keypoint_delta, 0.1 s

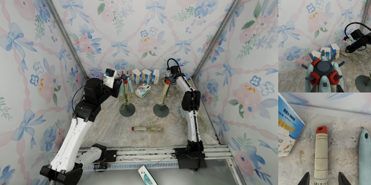R 301 837 774, -11 82 56, 98 1 18, 39. L -103 485 439, 46 22 86, 88 3 -47, 27. Camera 913, 2 80 60, 100 -3 0

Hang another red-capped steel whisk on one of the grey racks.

R493525512496496506505496506 L503505508495506502503507497
